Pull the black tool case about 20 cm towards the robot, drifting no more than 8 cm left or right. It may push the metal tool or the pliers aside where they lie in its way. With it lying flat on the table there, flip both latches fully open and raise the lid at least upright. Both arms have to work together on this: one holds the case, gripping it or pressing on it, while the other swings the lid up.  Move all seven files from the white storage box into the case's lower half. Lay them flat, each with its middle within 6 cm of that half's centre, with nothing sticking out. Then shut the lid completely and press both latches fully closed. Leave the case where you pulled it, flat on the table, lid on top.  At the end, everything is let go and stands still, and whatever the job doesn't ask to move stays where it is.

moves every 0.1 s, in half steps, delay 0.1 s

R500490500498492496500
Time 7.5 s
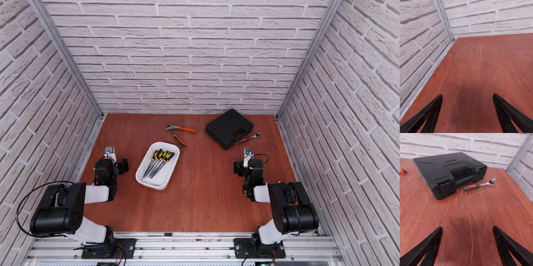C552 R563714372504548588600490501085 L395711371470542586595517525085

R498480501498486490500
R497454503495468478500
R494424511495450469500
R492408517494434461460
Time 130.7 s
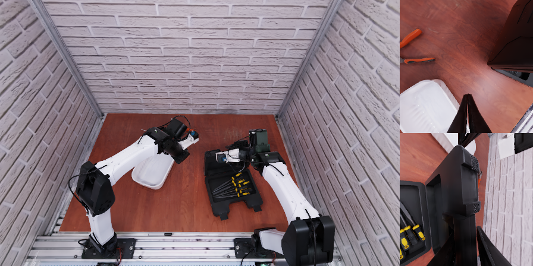C552 R534679363450567555489432573029 L487692363533591524561499421000

R499494518507496497500
R499494518509496496500
R497494519509496496500
R498494520509496496500
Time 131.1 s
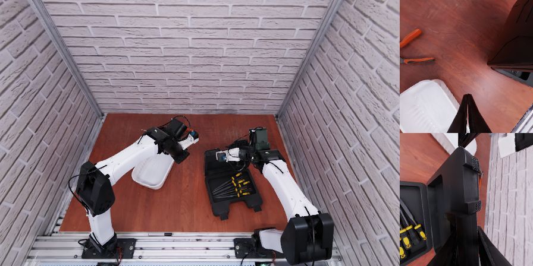C552 R534679363449568553489433574029 L487692363533591524561499421000

R497494519509496496500
R498494516509498496500
R500492511507498497500
R502492510506500498500
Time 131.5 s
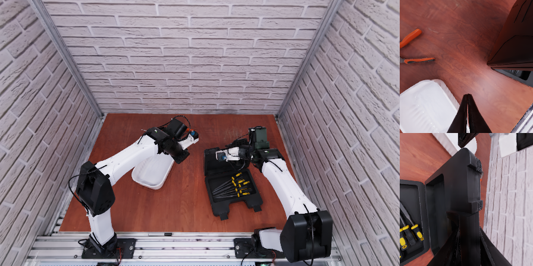C552 R534680364449568554487433573029 L487692363533591524561499421000

R502492510
R501492506
R501492506
R502492506
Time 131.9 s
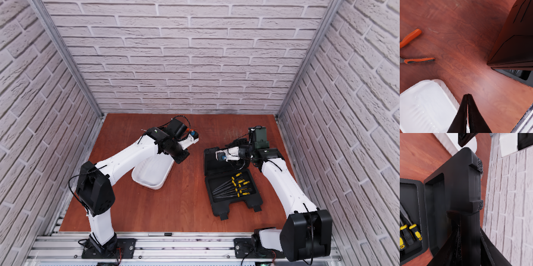C552 R534680365450567554486432572029 L487692363533591524561499421000

R502492504
R501496502
hold
hold
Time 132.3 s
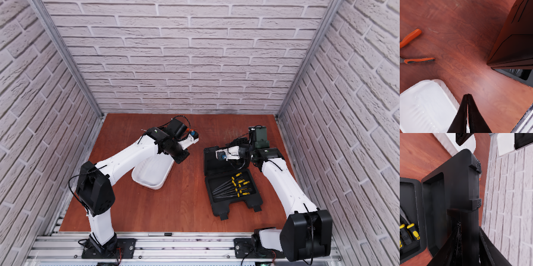C552 R534679366450567555486431571029 L487692363533591524561499421000

hold
R500500496494500501500
R502498495487500499500
R503500492479500496500
R503506486472500495500
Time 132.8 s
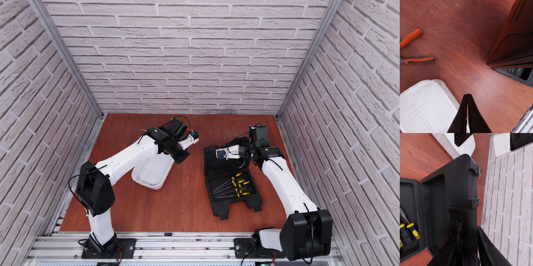C552 R534676367450568554486432572029 L487692363533591524561499421000

R504516479465500494500
R505522472460498493500
R507522471459498491500
R507522471459498491500
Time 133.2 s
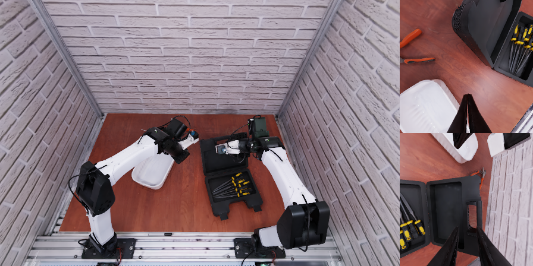C552 R534675367452574546485441580029 L487692363533591524561499421000

R508520468459498491500
R510520467459498491500
R510520467462498493500
R510520467465498494500
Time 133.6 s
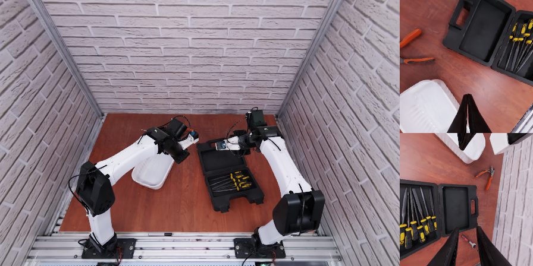C552 R535675366454582534484454587029 L487692363533591524561499421000

R509520470472498495500
R506518473479498496500
R505516476486498497500
R505512481490498498500
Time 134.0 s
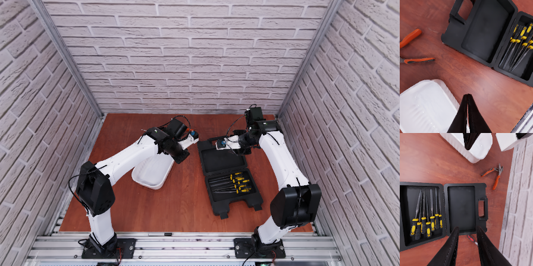C552 R535676364455586526483463592029 L487692363533591524561499421000

R504512485492498497500
R503510488493498499500
R502510490493498499500
R501508493
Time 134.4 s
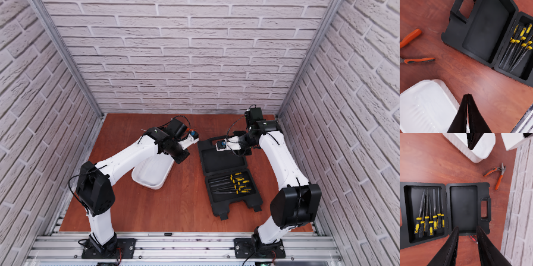C552 R536677362456587524482466592029 L487692363533591524561499421000

R500506496
hold
hold
hold
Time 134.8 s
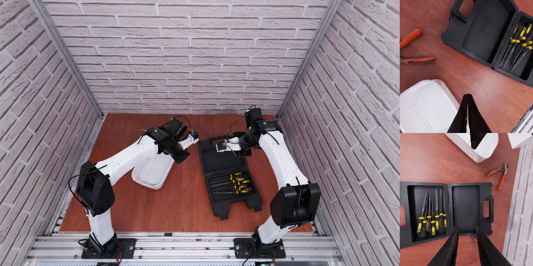C552 R536677362456587522482468593029 L487692363533591524561499421000

hold
R501512497501502497495
R502522495499502494495
R506552484499504483494
R508574477500508474494
R510588472502510464494
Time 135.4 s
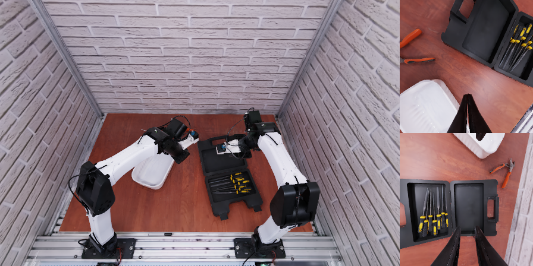C552 R537684360461590519481472594022 L487692363533591524561499421000

R511584476507512462494
R516580482511514460494
R520580485511516460494
R519580488511516460495
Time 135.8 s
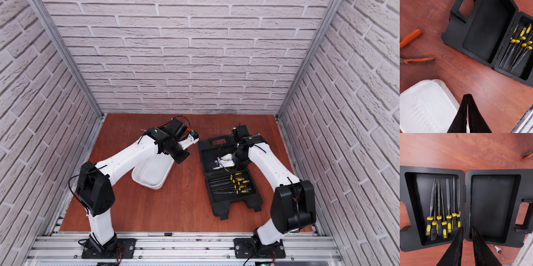C552 R538701352479597515477481595013 L487692363533591524561499421000

R518578490514516461500
R516558497513516470500
R514542503512514477500
R509522511512512486500
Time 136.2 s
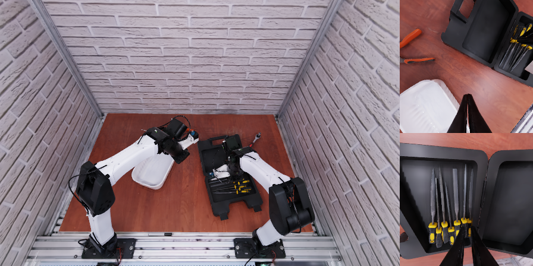C552 R540713348497599516477483596009 L487692363533591524561499421000

R506512508509508492500
R503508503505506496500
R502506499503504497500
R501506497
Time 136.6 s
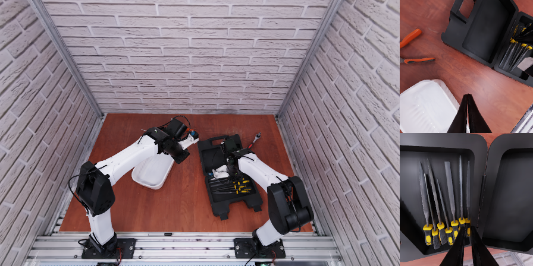C552 R541714350501598520479481596009 L487692363533591524561499421000

R501506497
R499506498
hold
hold
